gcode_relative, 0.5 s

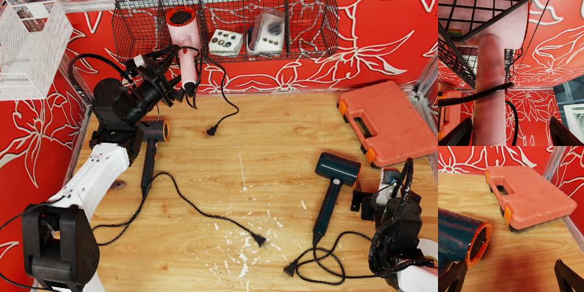R 354 -339 81, 89 -19 -41, -15 -98 13, 96. L 552 146 354, 74 -66 12, -6 12 99, 84. Camera 14 -15 860, 52 11 -85, 4 -99 -10

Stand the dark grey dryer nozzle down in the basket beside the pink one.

T2 G91 G1 X0.2 Y0.8 Z-0.1 A0.2 B0.3 C0.4 S84.8
